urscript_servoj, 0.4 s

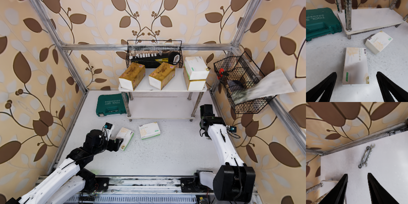R joints -3 71 57 -55 36 97, 256 -414 163, 27 -58 -77, -89 15 -43, 45. L joints -26 41 23 -21 4 -8, 229 179 117, 66 -40 -63, -40 -90 15, 92. Camera -140 -59 887, 65 1 -76, 0 -100 -1
servoj([-0.0608, 1.2404, 0.9902, -0.9527, 0.6263, 1.7000]) # right
rq_move(132) # right
servoj([-0.4611, 0.7214, 0.4028, -0.3744, 0.0730, -0.1333]) # left
rq_move(2) # left

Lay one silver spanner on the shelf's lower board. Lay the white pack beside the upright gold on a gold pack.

servoj([-0.2444, 1.7680, 1.2964, -1.1809, 0.5256, 1.9229]) # right
rq_move(177) # right
servoj([-0.4434, 0.7838, 0.3034, -0.2287, 0.1176, -0.1426]) # left
rq_move(0) # left
